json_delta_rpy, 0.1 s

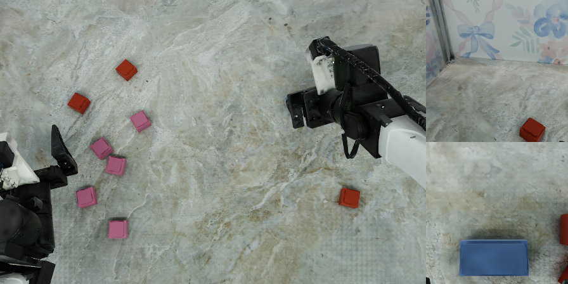R 445 -207 58, 51 13 -85, 26 -97 1, 92. L 358 314 129, 97 22 -13, 22 -98 -3, 92. Camera 152 2 742, 29 -1 -96, -4 -100 0

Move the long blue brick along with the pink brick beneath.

{"right": {"position": {"x": 2.1, "y": 0.7, "z": -1.4}, "rotation": {"roll": 0.0, "pitch": -0.2, "yaw": 0.1}}}
